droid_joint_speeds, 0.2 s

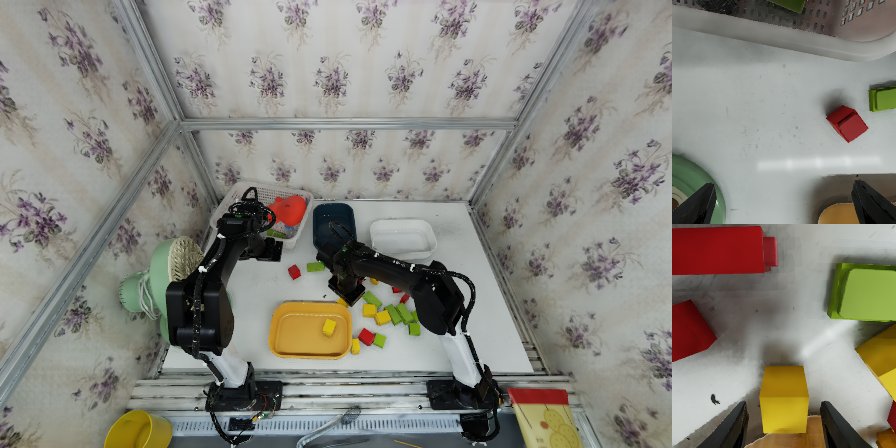R joints 48 128 103 -67 0 93, 272 19 43, -1 0 -100, -69 -72 0, 48. L joints -3 99 83 -60 1 1, 368 287 141, 25 -1 -97, -5 -100 0, 89. Camera -123 64 889, 64 -1 -77, -1 -100 1

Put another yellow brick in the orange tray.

[0.01, 0.02, -0.07, 0.09, 0.00, 0.01, 0.46, 0.00, 0.00, 0.00, 0.00, 0.00, 0.00, 0.00]
